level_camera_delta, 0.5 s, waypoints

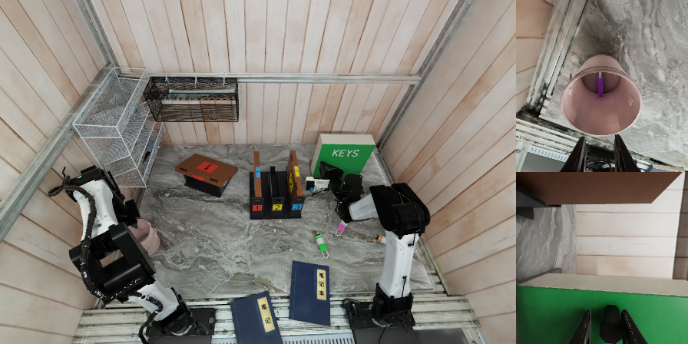R 281 767 641, -33 9 94, -3 -100 8, 28. L -397 719 340, 0 100 1, 86 -1 52, 25. Camera 878, 1 78 62, 100 -1 0

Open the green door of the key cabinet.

R500496500501500500487 L500500500500500500501
